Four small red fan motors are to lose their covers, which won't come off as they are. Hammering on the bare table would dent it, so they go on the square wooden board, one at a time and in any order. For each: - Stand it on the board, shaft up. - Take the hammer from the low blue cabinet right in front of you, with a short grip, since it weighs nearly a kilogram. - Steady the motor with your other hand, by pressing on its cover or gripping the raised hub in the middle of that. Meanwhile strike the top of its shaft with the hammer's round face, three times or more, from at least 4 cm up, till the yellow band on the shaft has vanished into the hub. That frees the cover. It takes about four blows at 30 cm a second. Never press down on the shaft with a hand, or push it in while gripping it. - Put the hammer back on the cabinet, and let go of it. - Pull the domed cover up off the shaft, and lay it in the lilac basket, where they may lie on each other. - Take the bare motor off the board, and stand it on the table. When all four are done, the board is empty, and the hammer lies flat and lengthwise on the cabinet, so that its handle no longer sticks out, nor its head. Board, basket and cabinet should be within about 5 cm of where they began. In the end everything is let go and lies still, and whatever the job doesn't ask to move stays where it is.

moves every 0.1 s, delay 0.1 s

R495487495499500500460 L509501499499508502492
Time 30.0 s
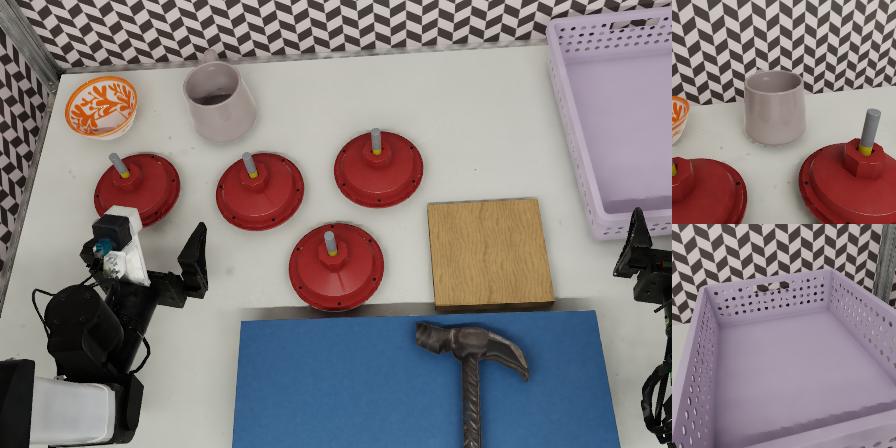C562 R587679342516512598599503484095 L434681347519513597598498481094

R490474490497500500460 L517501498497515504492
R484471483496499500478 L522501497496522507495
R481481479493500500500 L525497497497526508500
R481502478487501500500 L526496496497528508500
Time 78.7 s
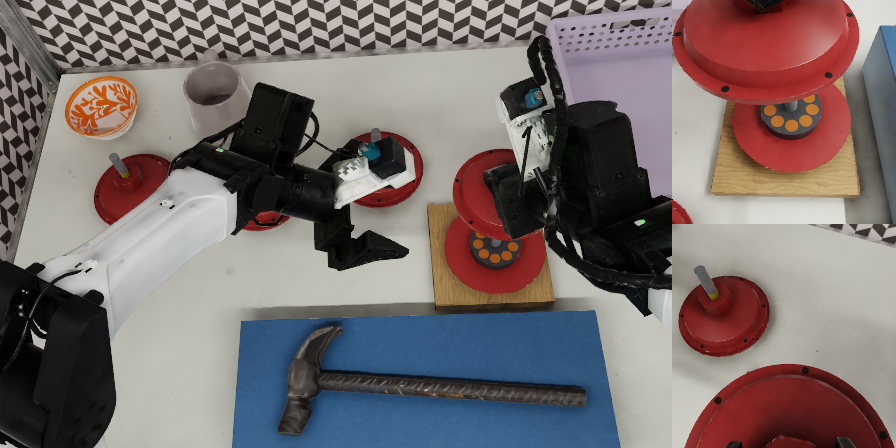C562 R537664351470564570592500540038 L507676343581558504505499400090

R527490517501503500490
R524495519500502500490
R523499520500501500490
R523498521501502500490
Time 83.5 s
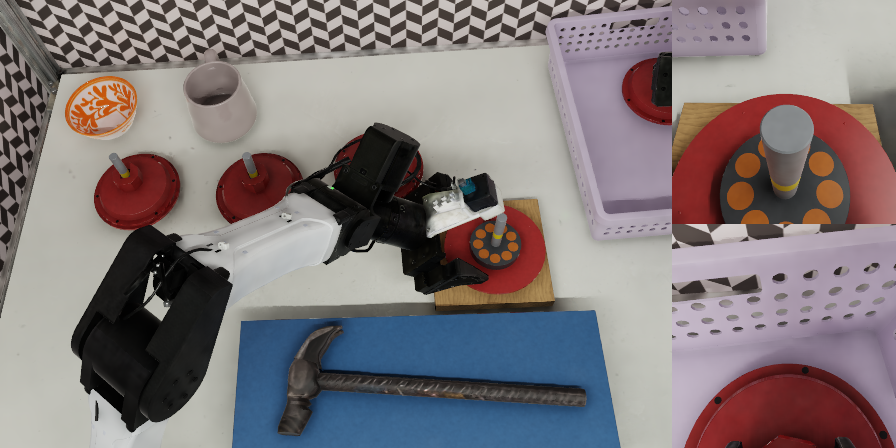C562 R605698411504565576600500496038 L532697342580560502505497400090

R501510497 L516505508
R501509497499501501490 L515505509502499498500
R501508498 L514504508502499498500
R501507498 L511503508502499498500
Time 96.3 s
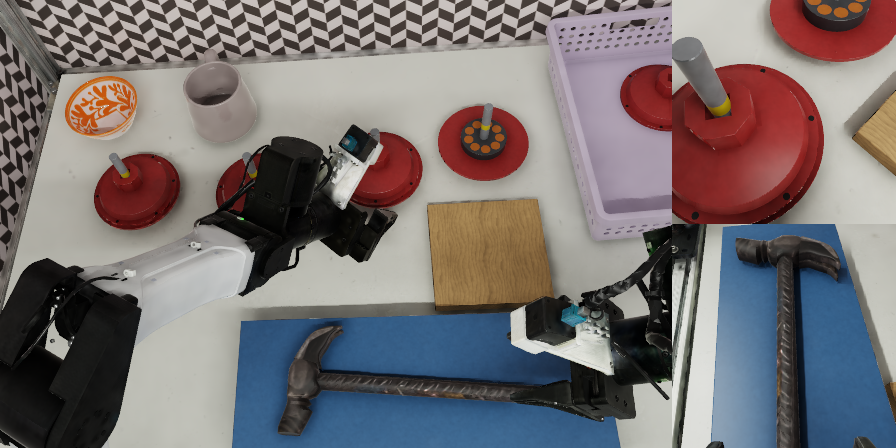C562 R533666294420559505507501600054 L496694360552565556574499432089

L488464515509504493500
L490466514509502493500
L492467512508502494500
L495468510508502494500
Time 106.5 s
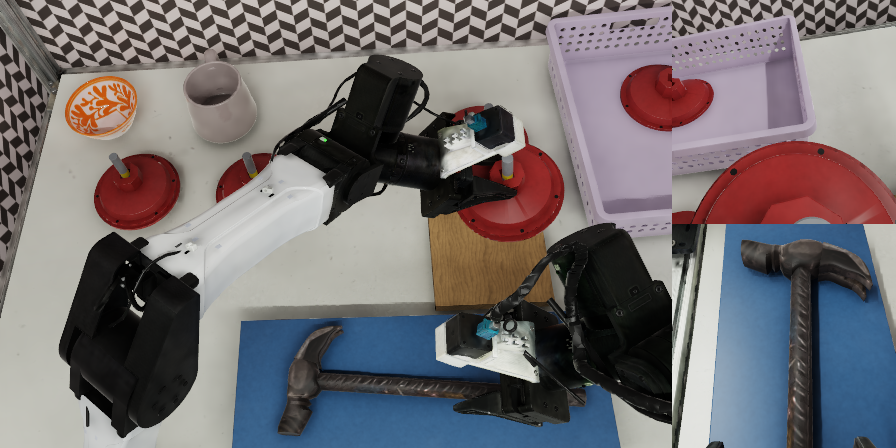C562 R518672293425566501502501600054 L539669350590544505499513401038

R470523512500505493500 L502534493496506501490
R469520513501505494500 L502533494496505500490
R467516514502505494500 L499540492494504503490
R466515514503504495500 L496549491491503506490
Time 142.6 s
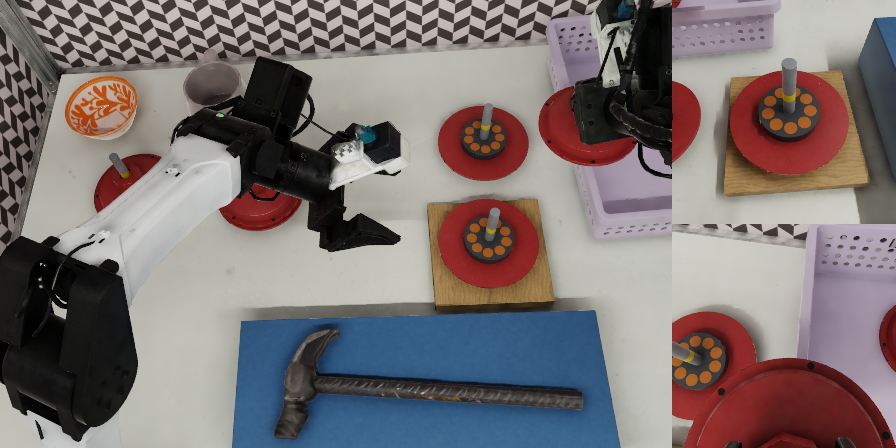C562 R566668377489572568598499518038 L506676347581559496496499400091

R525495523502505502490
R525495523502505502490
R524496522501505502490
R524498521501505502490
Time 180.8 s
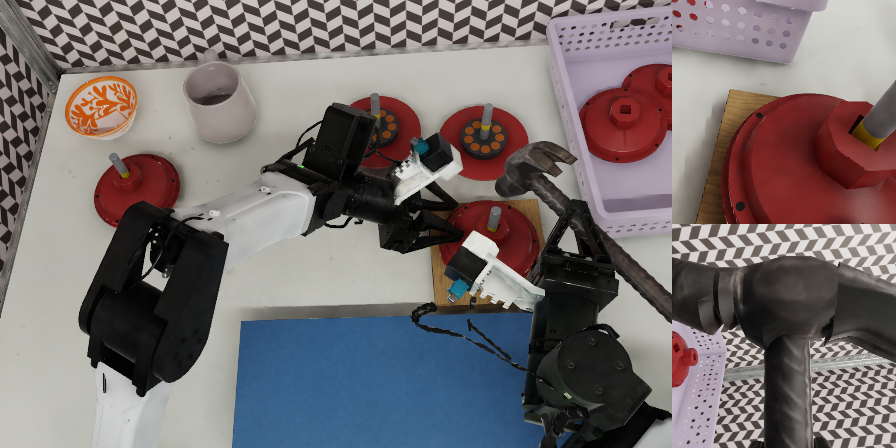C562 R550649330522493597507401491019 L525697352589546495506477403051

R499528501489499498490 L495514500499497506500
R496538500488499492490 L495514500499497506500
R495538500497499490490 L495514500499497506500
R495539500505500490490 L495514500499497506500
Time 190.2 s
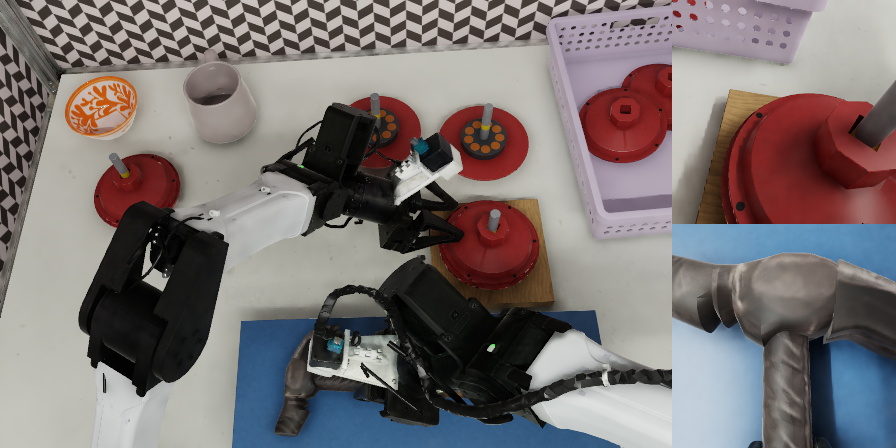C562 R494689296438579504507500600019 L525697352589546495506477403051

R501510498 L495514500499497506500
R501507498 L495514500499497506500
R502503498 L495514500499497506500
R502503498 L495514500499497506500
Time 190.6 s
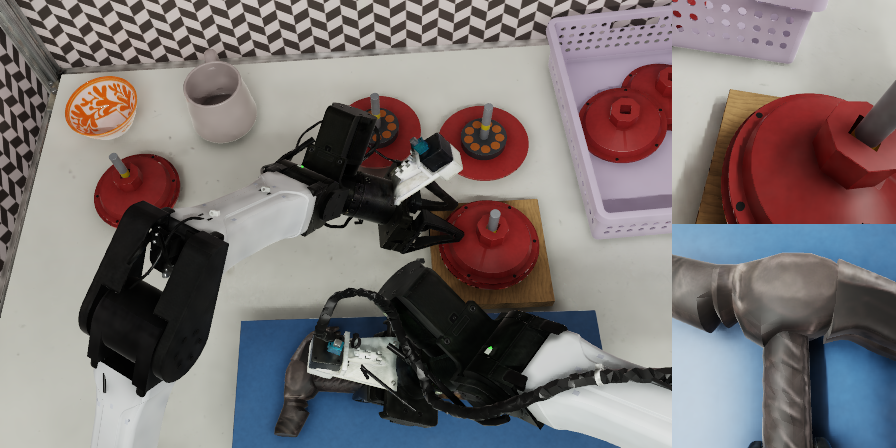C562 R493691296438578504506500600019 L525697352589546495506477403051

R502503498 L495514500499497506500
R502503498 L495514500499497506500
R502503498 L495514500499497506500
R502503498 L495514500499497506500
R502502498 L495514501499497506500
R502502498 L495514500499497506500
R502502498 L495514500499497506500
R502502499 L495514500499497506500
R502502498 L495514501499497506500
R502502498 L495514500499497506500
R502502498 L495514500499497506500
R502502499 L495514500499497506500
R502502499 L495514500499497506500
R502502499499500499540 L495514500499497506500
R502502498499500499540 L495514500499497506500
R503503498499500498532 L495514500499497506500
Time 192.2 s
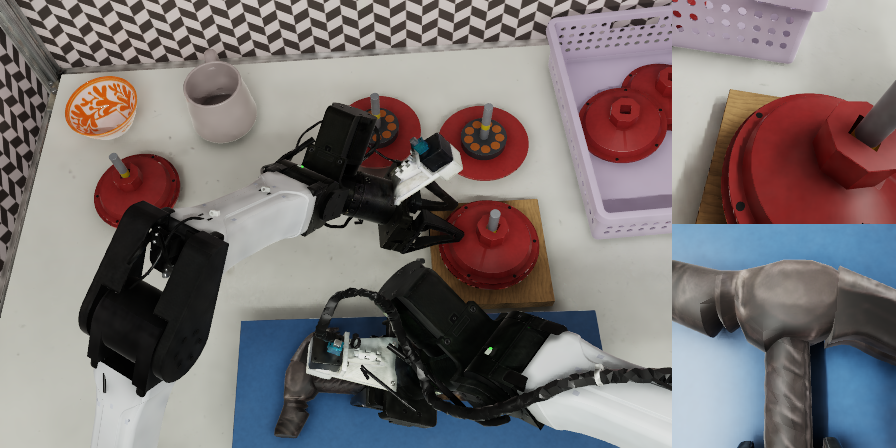C562 R492690296436577503505500600042 L525697352589546495506477403051

R507507499499501495500 L495514500499497506500
R508508499499502495500 L495514500499497506500
R508508499499502495500 L495514500499497506500
R508507499499502495500 L495514500499497506500
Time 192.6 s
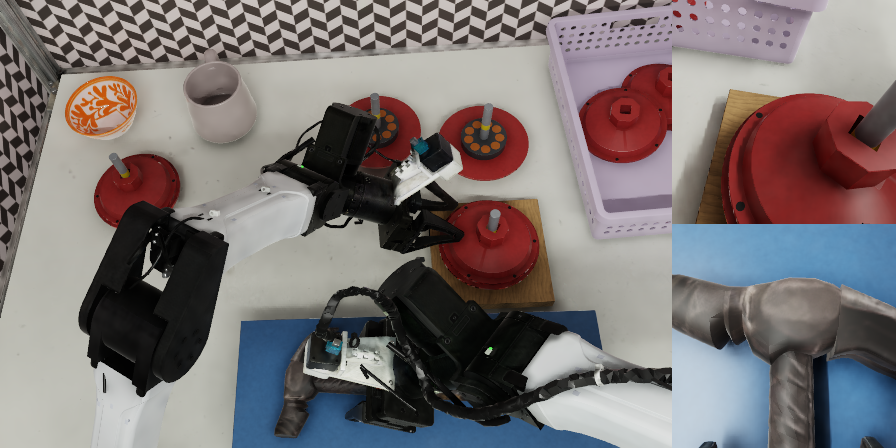C562 R492690296435576502504501600059 L525697352589546495506477403051

R507506500499502496500 L495514501499497506500
R505486501500501497500 L495502501499497506500
R503464501 L495490500499497506500
R508456506501504500500 L494479500499497506500
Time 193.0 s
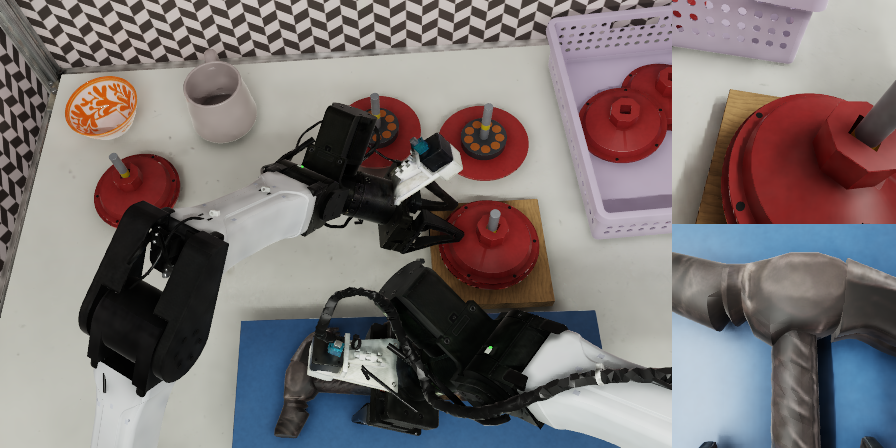C562 R493689295438579502506502600059 L525697352589546495506477403051

R515460510501507501500 L493467501501498506500
R525480512499511499500 L488458498505501505500
R530494515497515498500 L485449495508504503500
R530500517497518499500 L479441494512507501500
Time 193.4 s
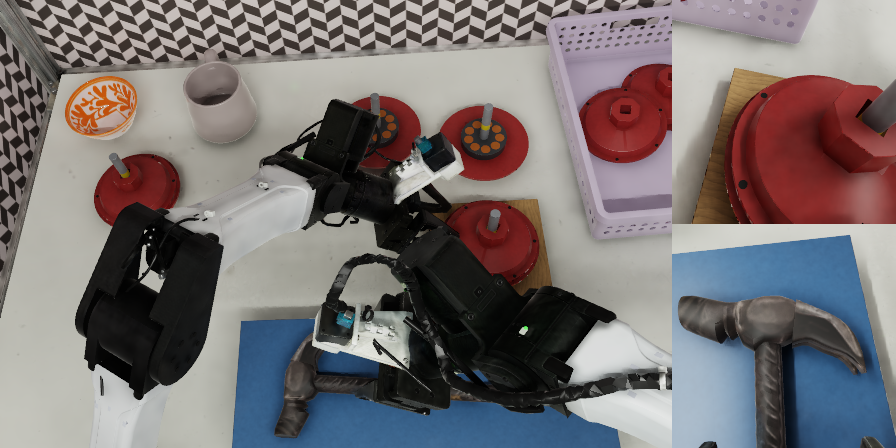C562 R497676299436576509512498599059 L523698351584555495510476404051

R530502518498519500500 L476434496516509498500
R531505518498521500500 L474434495517510497500
R529506520498522501500 L472438493517510497500
R528505521499523502500 L472444490515510497500
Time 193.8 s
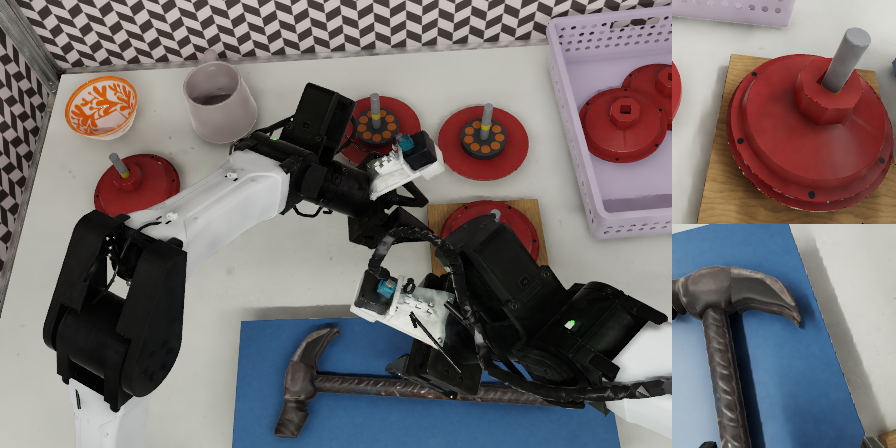C562 R506674305439577520529498596059 L514691350580560496506485401051

R527503523500524502500 L471448488514509496500
R527502524501525503500 L480456489510507496500
R527501525501526503500 L490463490507506495500
R528502525501526503500 L499467491504504495500
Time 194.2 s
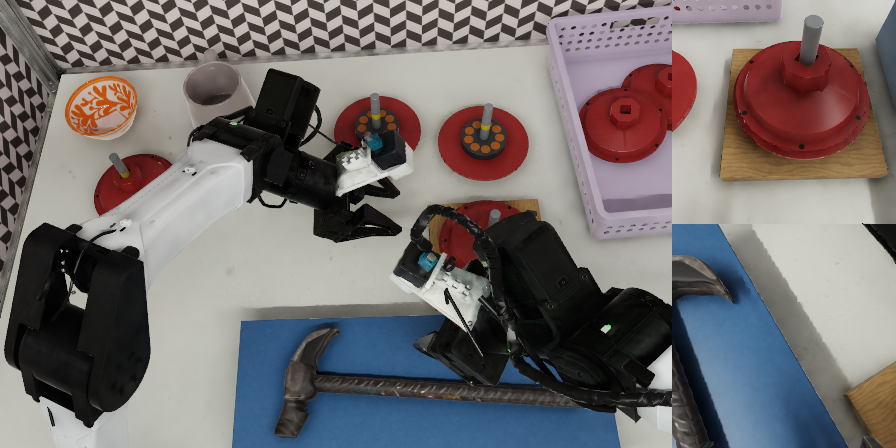C562 R515675311445576533550498587059 L506684349578562497500495400051

R528502525502526504500 L502468493504503494500
R529502525502525504500 L503467494503503494500
R529502525502525504500 L504467494503502493500
R529500526502524504500 L504468495503502493500
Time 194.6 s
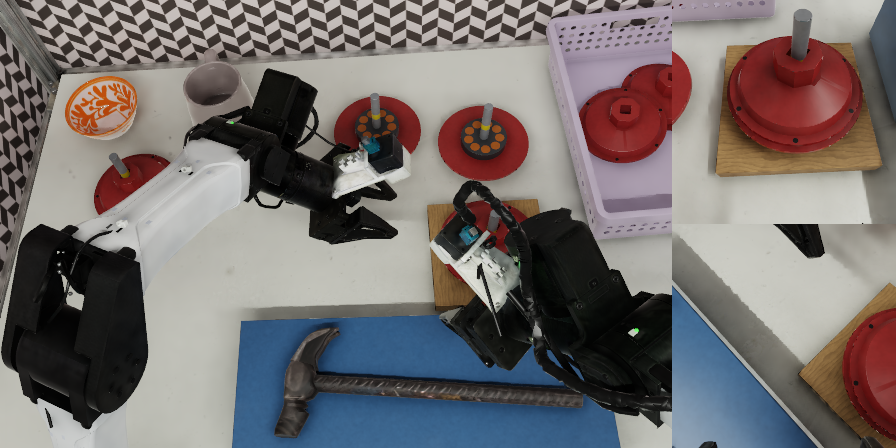C562 R524675317453575546569498573059 L505684348578563496498495400051

R529501525502523503500 L504472497503502494500
R520502518502517503500 L504483498501501496500
R518502516502515503500 L503495500
R517502515502513503500
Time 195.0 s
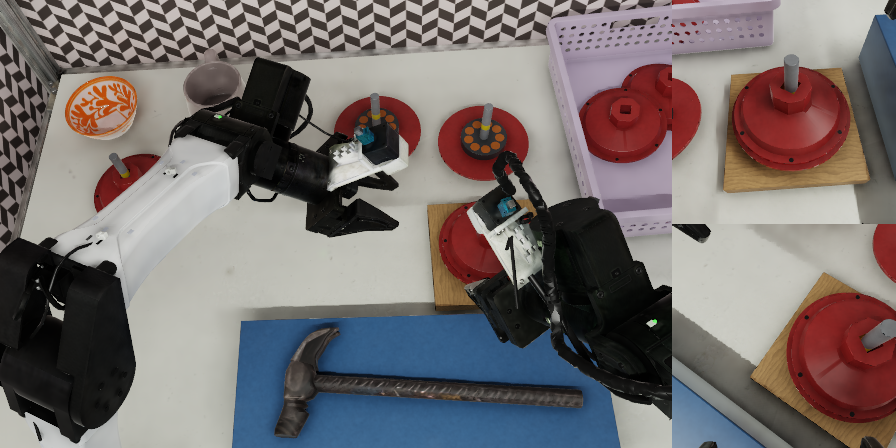C562 R531674323462574555581499558059 L505676347581559497497499400051

R519501517502513503500
R514501513502510502500 L501501502
R511501511502508502500 L500501502
R509502510502506502500 L500502501
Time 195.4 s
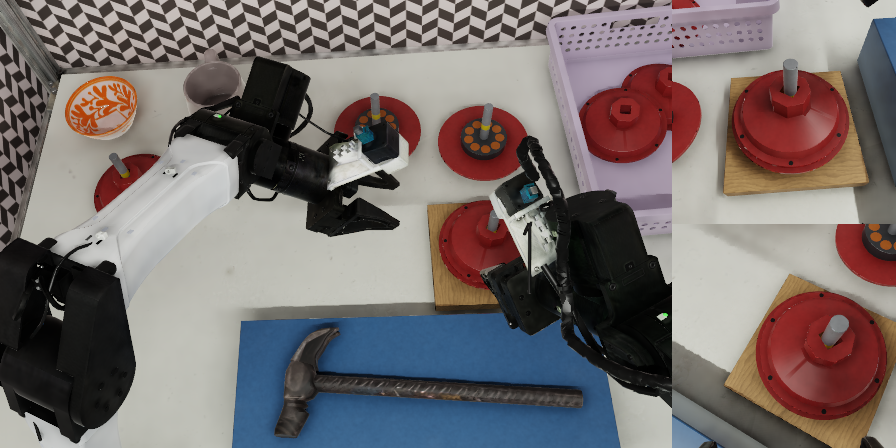C562 R536674327466573559587499550059 L506675347581558497497499400051

R510502511502506502500 L500504500
R509502510501506502500 L500504500
R508503509501505502500 L499504500
R508503510501505502500 L500504500
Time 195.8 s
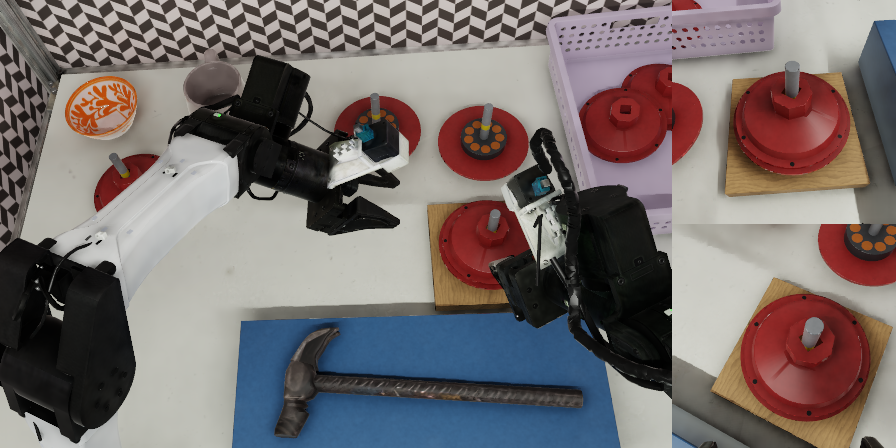C562 R539674329469573561588499547059 L506675347581558497497499400051

R507503510501505501500 L500504500
R504503508501504501500 L500503500
R502503507501503501500 L499504501
R501503506501502502500 L499503501
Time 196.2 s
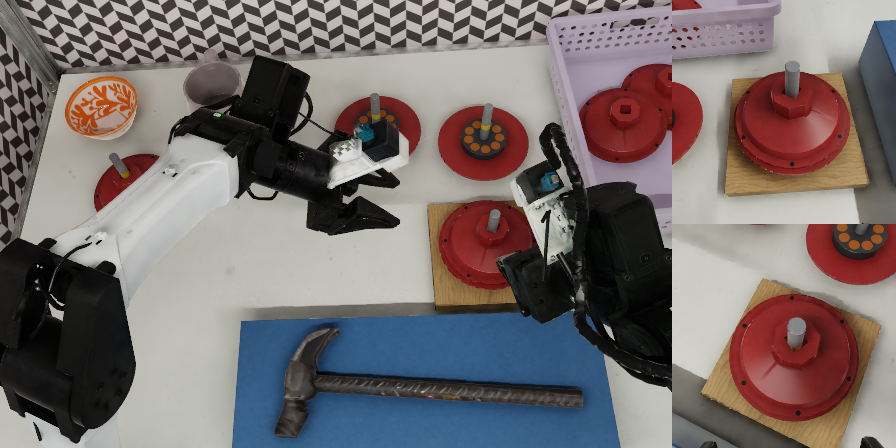C562 R541674330470573562590499545059 L506675347581558497497499400051

R501503506 L500503500
R501503506 L500503500
R500504506 L500503500
R500504505 L499503501
R500506502 L500503500
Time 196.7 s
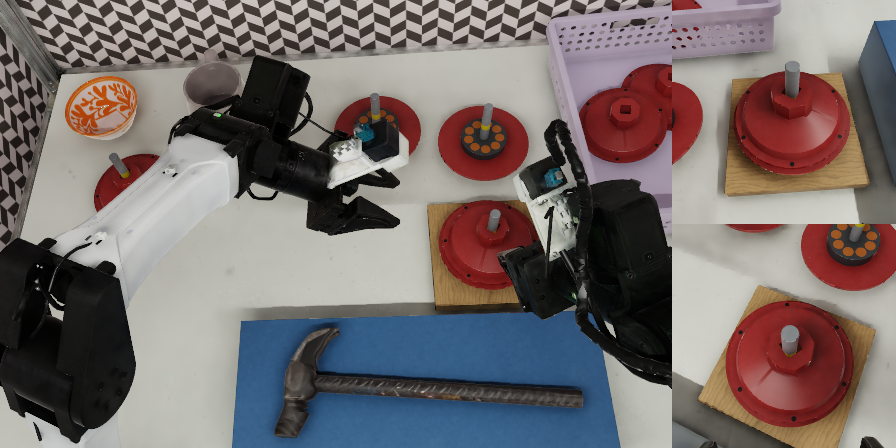C562 R541673331470571563590499543059 L506675347581558497497499400051

R500506500 L500503500
R500504500 L500502500
hold
hold
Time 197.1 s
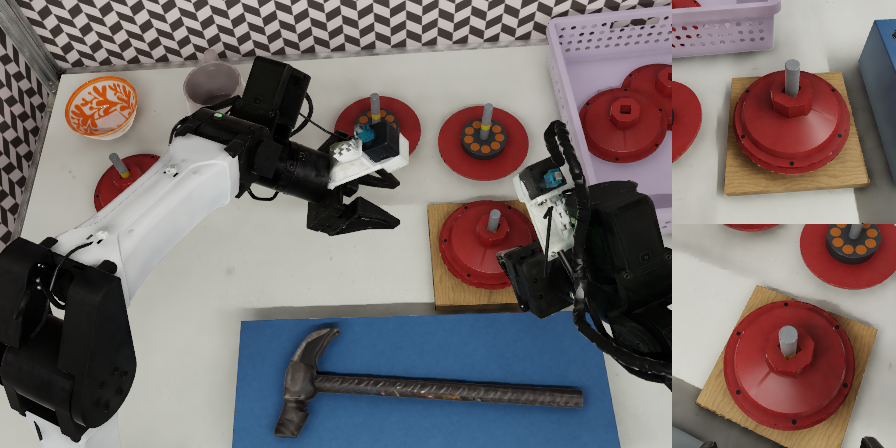C562 R541674331470572563590500543060 L506676347581558497497498400051

hold
hold
R498506507500500499517
R495513514500500499517
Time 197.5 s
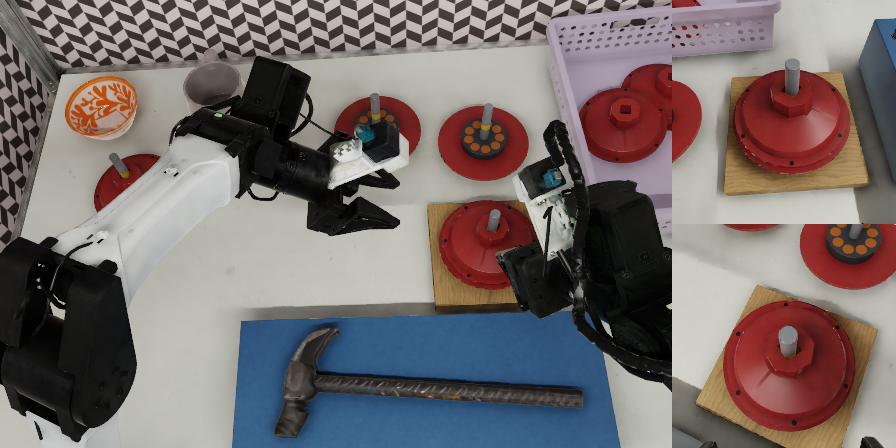C562 R541675331470572563590500543064 L506676347581558497497498400051

R492518520500500500508
R491517523
R490513525
R489510526504500501500
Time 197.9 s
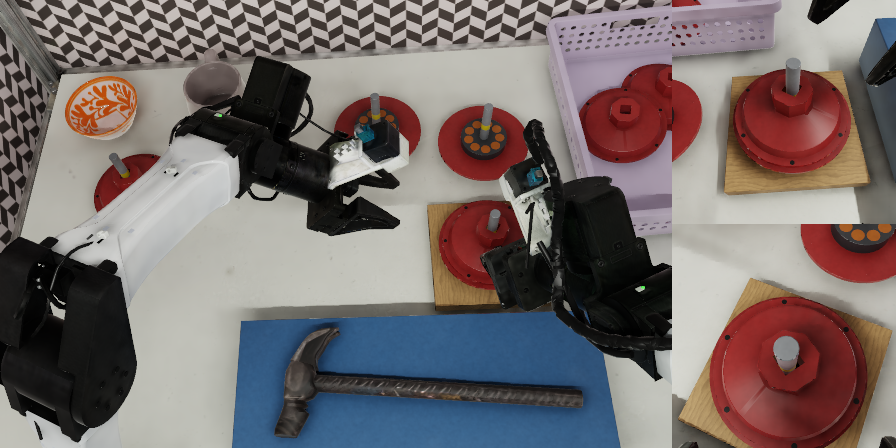C562 R539683336472574561591500542076 L506676347581559497497498400051

R488507526504500501500
R489503525505500502500
R489498523505500502500
R491493518505500502500
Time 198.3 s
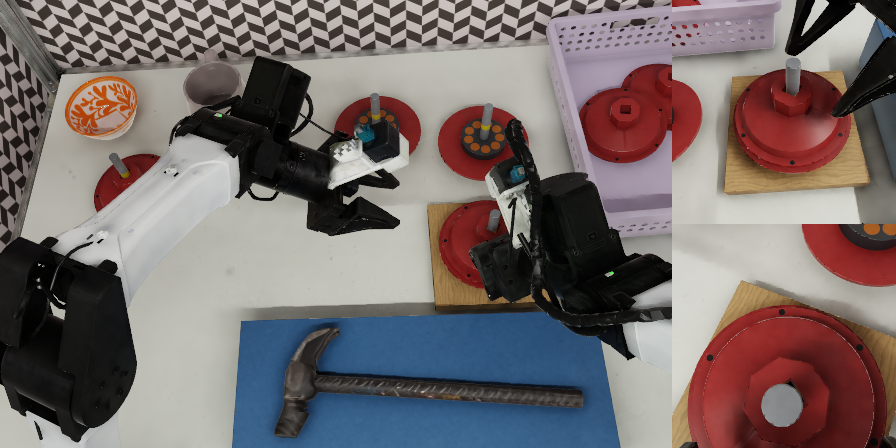C562 R537690341472575560591500542076 L506676347581559497497498400051

R492492516505500502500
R492493514504499502500
R492496514503499501500
R493497513503499501500
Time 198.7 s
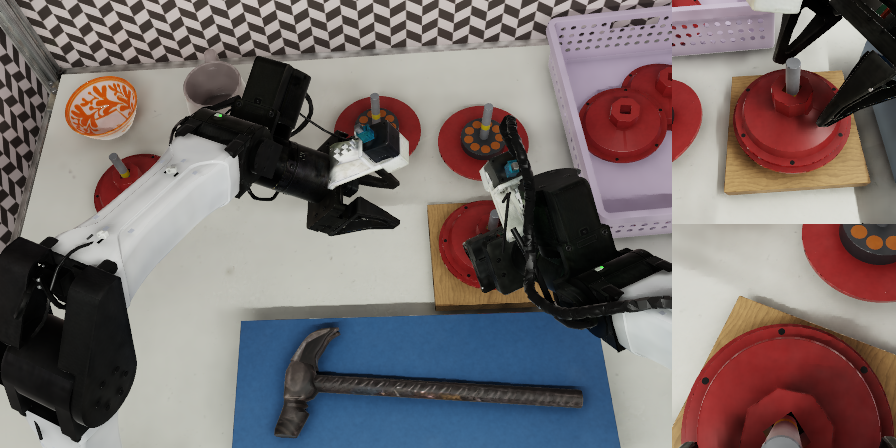C562 R536692344471574561591500542076 L506676347581559497497498400051

R493497513503500501500
R493497512503500501500
R494496512503500501500
R494494510503499501500
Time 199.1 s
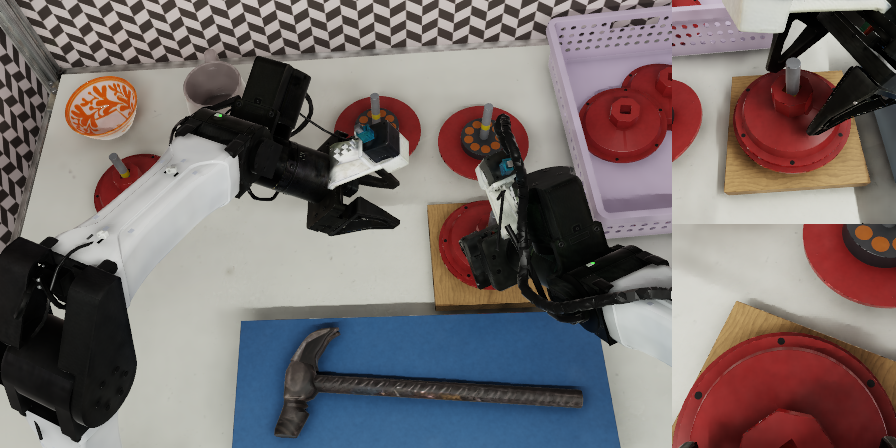C562 R535694346471574561591500542076 L506676347581559497497498400051

R495492508503499501500
R495490507503499501500
R496491507
R496491507
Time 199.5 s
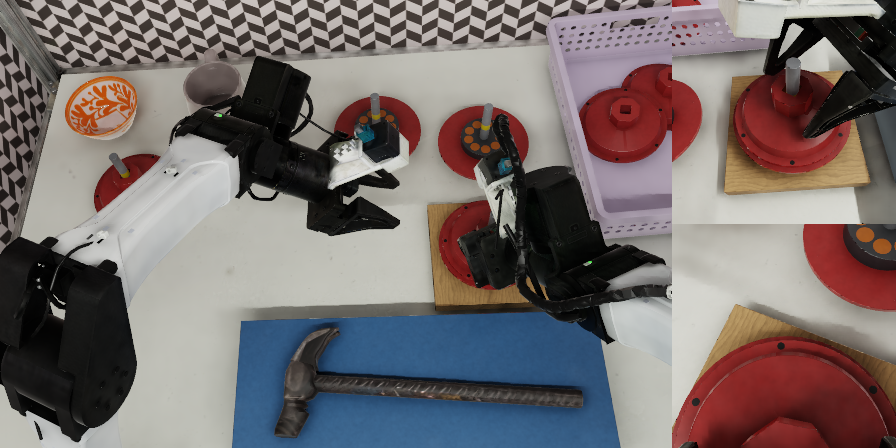C562 R535694347471573562591500542076 L506676347581559497497498400051

R496493505
R498497503
hold
hold
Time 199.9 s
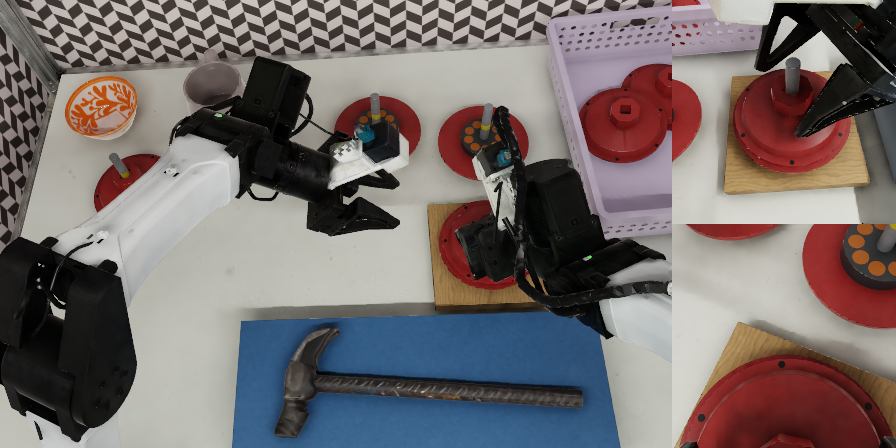C562 R534692348470572563591500542076 L506676347581559497497498400051

hold
hold
hold
R500500499500500500460 L500500500500501500540
R500500499500500499460 L500500500500501500540
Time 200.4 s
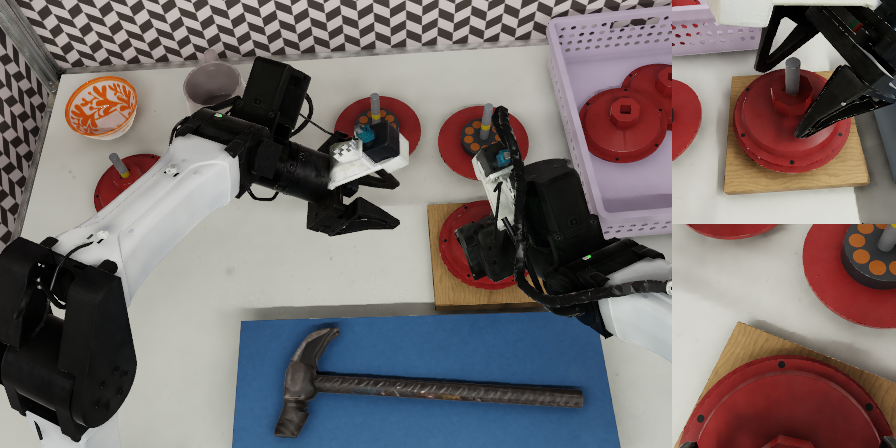C562 R534692348470572563591500542066 L506676347581559497497498400061

R500500499500500499460 L500500500500500500520
R500500499500500500462
R501500500500500500463 L500498500
R501500500500500500463 L500498500
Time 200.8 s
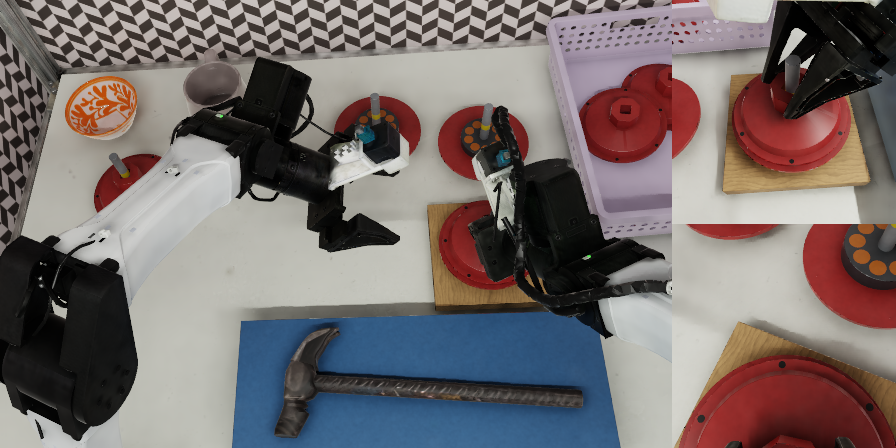C562 R534692348470572563591500542038 L506677347581559496497498400091

R500485500
R499470501501500500490
R499461502502500501490
R499449502503500501490
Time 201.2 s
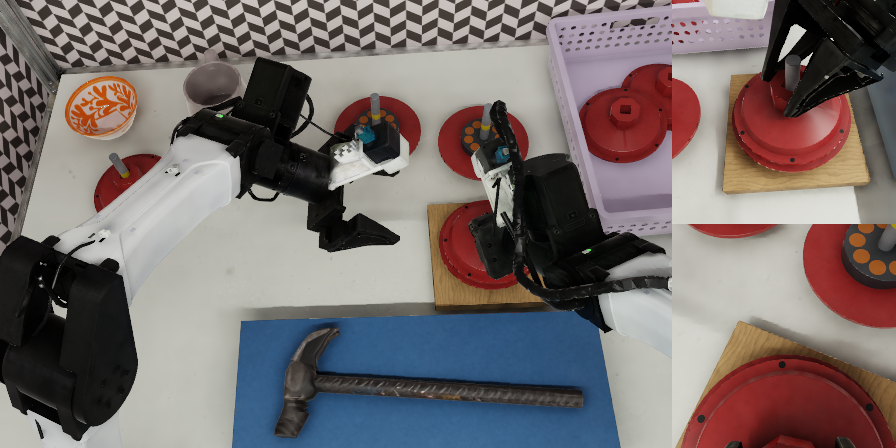C562 R534690348471574561591500542038 L506677347581559496497498400091

R500440502505500502490
R500439501505500502490
R503437502506501502490
R505437503505502502490
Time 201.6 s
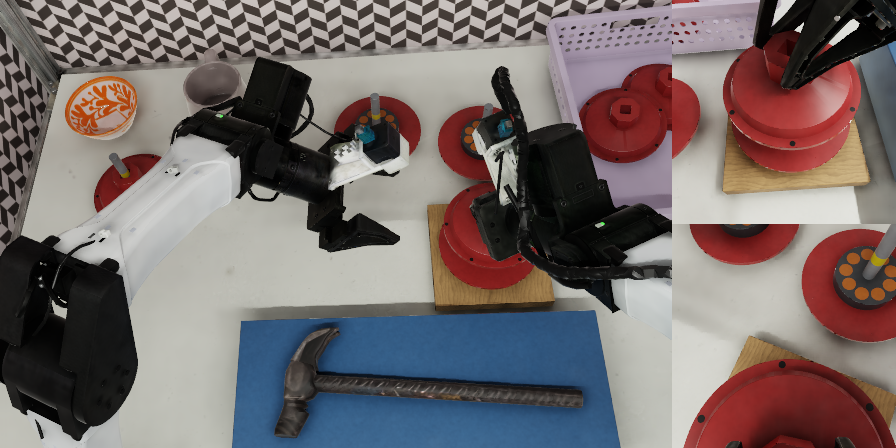C562 R533679349471574561591501542038 L506677347581559496497498400091

R506446503505502502490
R516458505504503501490
R527474505502504501490
R534484508501505500490
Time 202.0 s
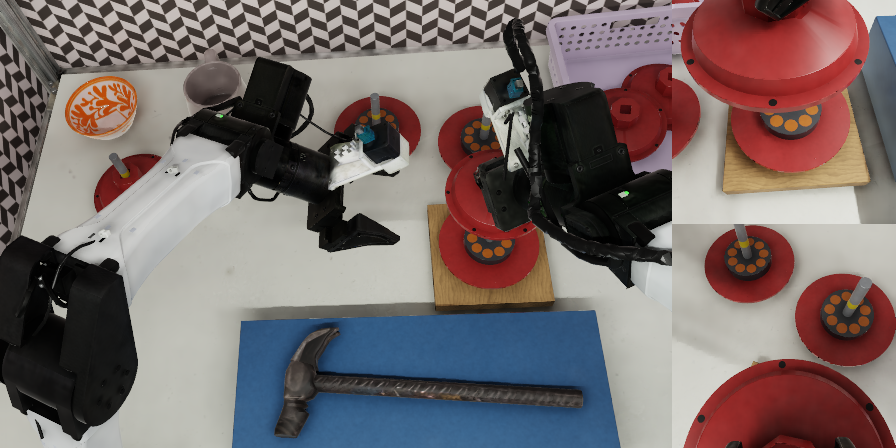C562 R535666352471572564591500541038 L506677347581559496497498400091

R534485511502505501490
R530485512503504502490
R528486514503503502490
R527490515503503502490
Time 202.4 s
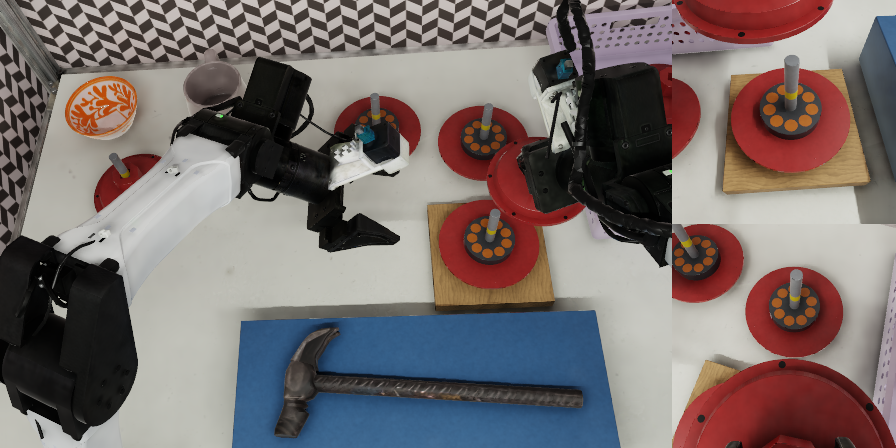C562 R547665355478573565594499533038 L506677347581559496497498400091

R527493516503504502490
R527497516502504502490
R527497517502504502490
R527494519503504502490
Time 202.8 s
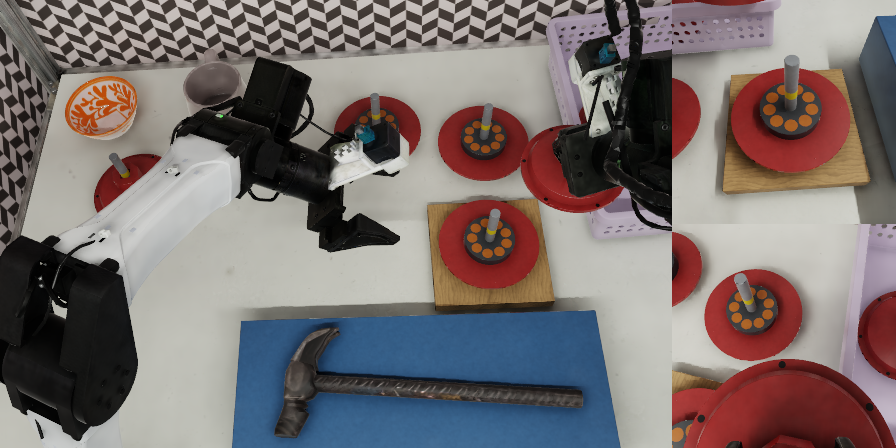C562 R558666360482573566596499527038 L506677347581559496497498400091

R527493519504505501490
R527493519504505501490
R528494519504505501490
R529493521505505502490
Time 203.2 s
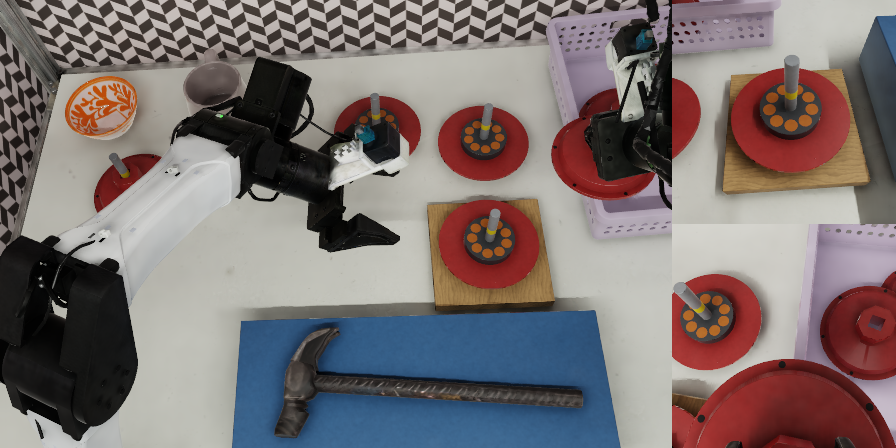C562 R568667364487574566598499520038 L506677347581559496497498400091

R529492521505505502490
R529492521505505502490
R528491522505505501490
R528492521505505501490
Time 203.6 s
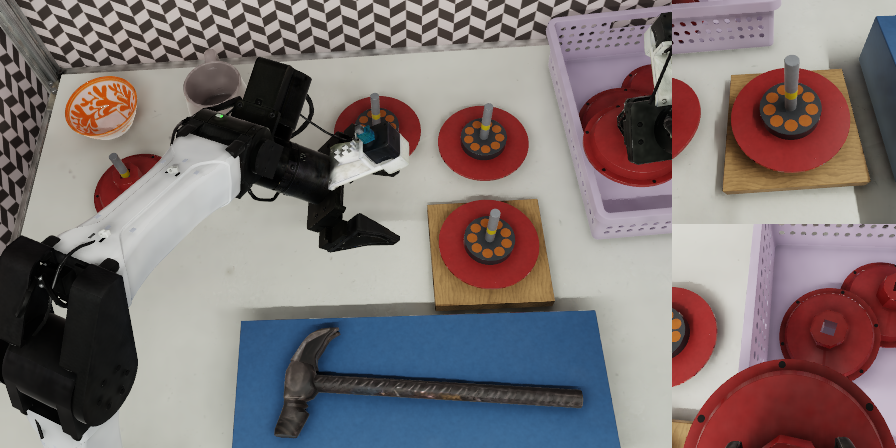C562 R578668369492574567599499512038 L506677347581559496497498400091

R529493521505505501490
R530494520505505501490
R530493521505505501490
R530493521505505501490
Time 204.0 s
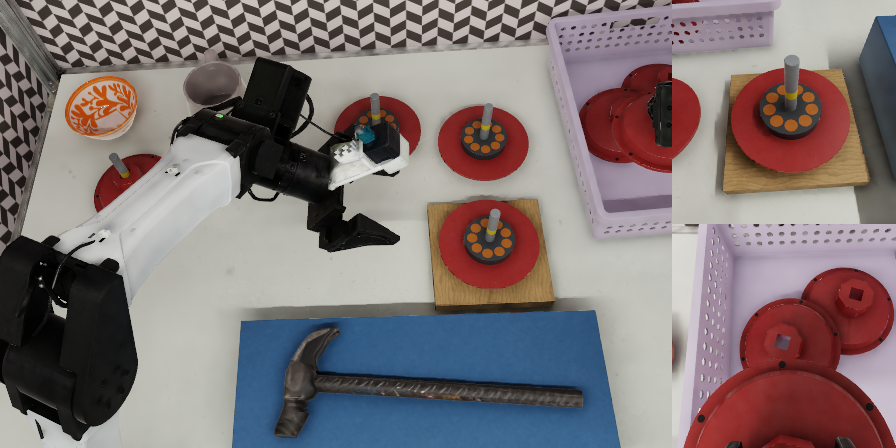C562 R588669374497574568600499505038 L506677347581559496497498400091

R530494521505505501490
R529497520504504501490
R529499520504504501490
R527504519504504501490 L508506500
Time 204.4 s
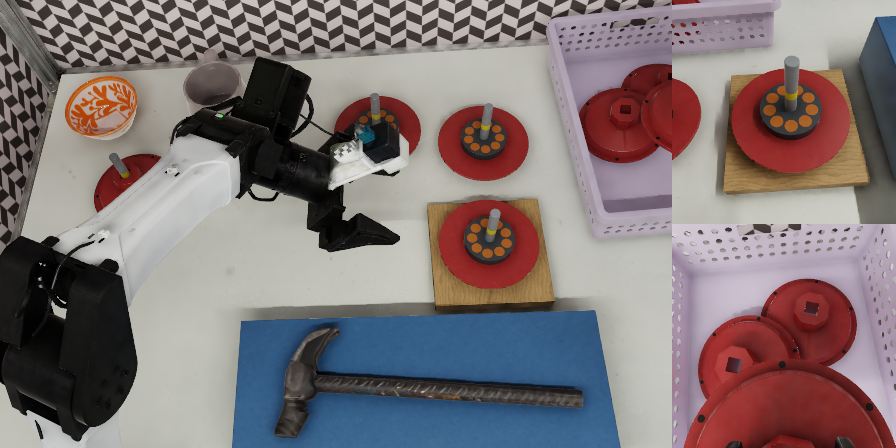C562 R599671380502573568600499498038 L506676347581559497497498400091

R526508518504504501490 L517513499
R520514515504503500490 L524520499
R515518514505503500490 L528526499
R508521511505502500490 L528532501
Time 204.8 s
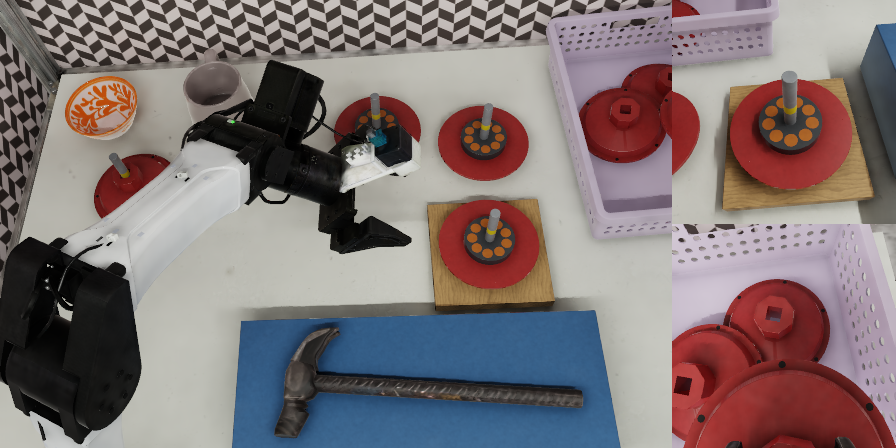C562 R606677383505574567600499493038 L510676346582558497496501400091

R505526508505501500490 L526538504497498502500
R504529505504501501490 L526543504496498502500
R503527505504501501490 L526542504496498502500
R503519506504501500490 L527541503497498502500
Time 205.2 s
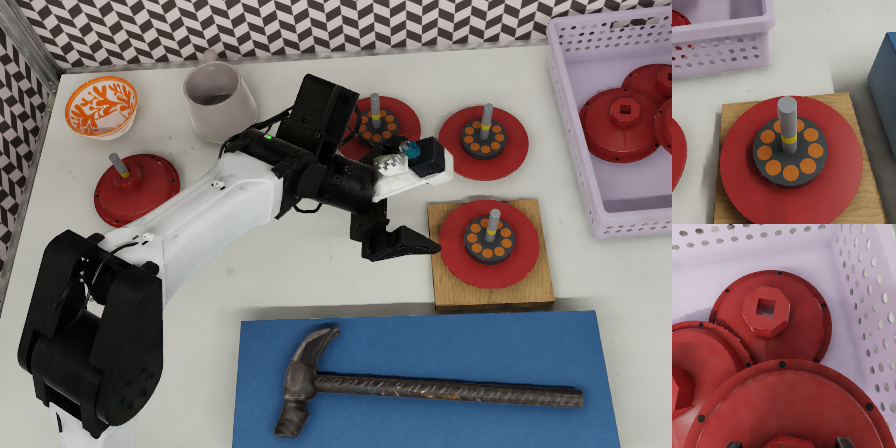C562 R607686384506573568600499493038 L519682346582557497495502400091

R504513506505501500490 L527539503497498502500
R503505506505501500490 L519531504498497502500
R503504504504501500490 L517529505498497502500
R503504503503501501490 L517526507498497502500
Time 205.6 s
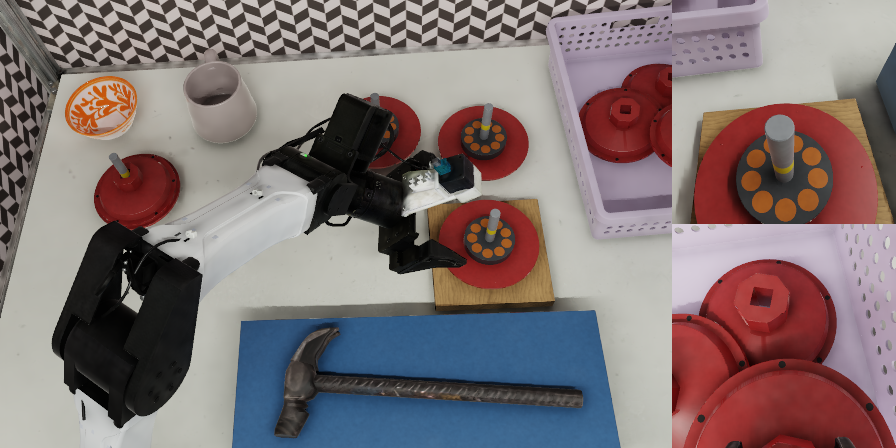C562 R607690385506572569600499493038 L526689345582558496495500400091

R502506502 L517528506498498502500
R502507501 L514526505498498502500
R502508500 L513522504
R502507499 L512519506
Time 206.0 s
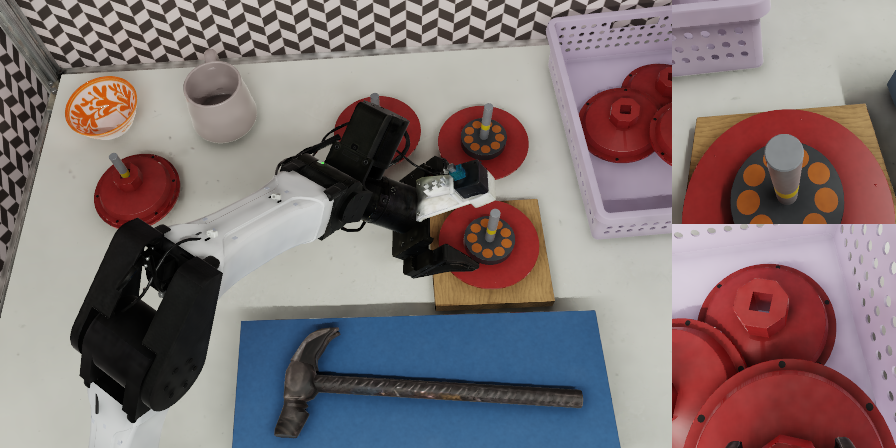C562 R607691385506572570600499493038 L530692345581558496496500400091

R502507499500501501490 L512520506
R502506499 L512522505
R502506499 L511523504
R502506498 L512522504
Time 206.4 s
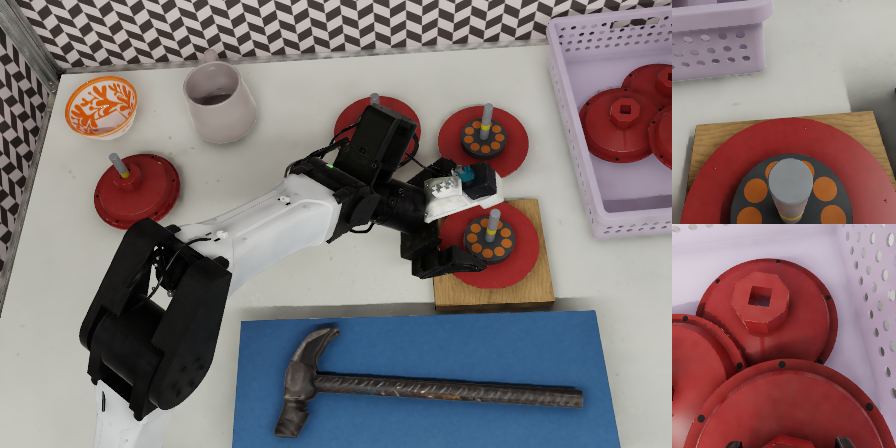C562 R607692385506572569600499493038 L532693345582558497496500400091

R502506498 L511520505
R502506498 L508518505
R502504499 L506517505
R502504500 L504516505
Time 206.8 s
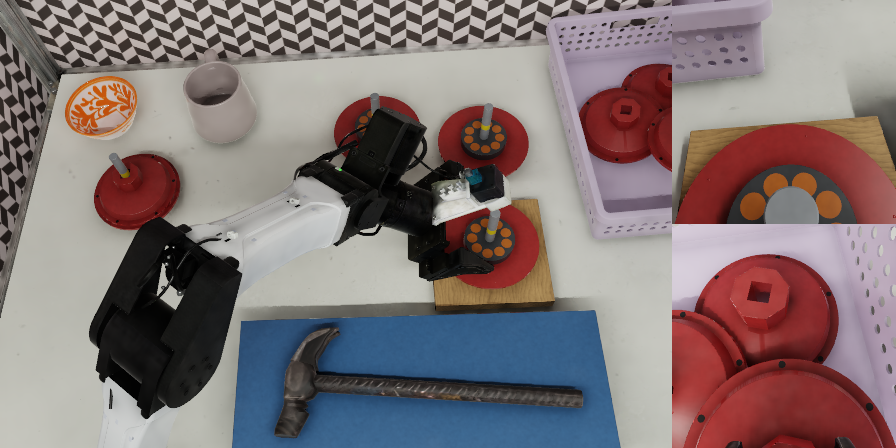C562 R607693385506572569600499493038 L534695345581558497496500400091

R502503500 L504516505
R501503500 L504517504
R501502500 L503515503
L501510501
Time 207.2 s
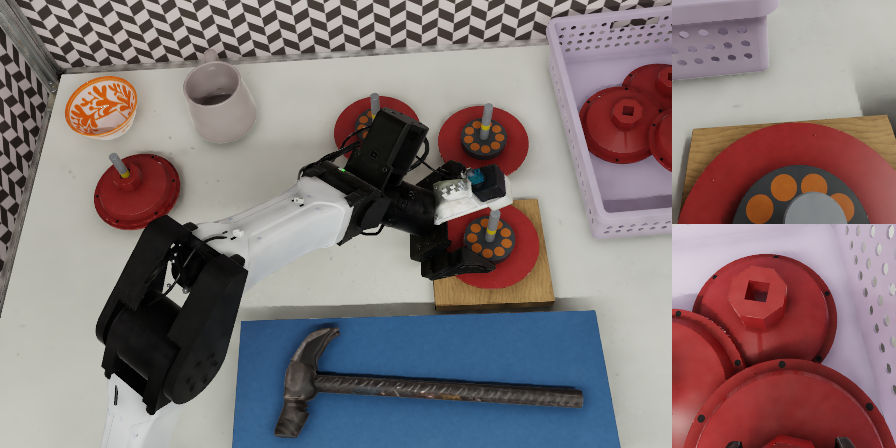C562 R608693385506572569600499492038 L535697346581558497497499400091

L501502501
L501497501
L501498500
hold
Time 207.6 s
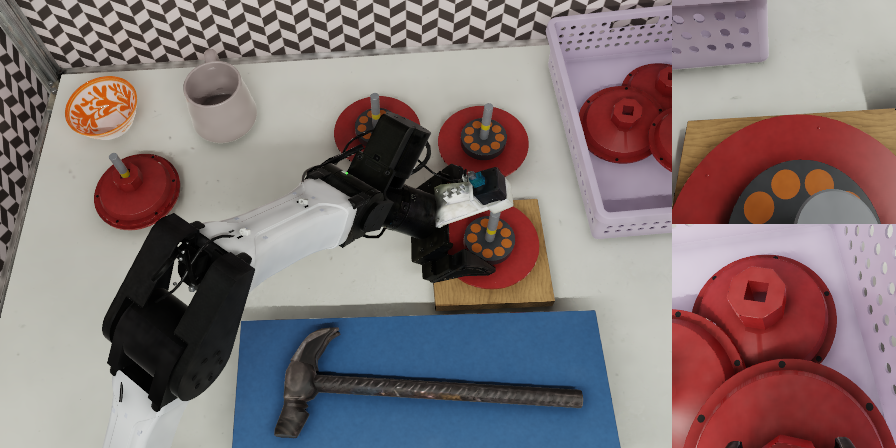C562 R608693385506572570600500492038 L535699346581559497497499400091

hold
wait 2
R500501500499500500517 L500499500500500500460
R500501500499500500517 L500500500500500500460
R500501500499500500516 L500500500500500500460
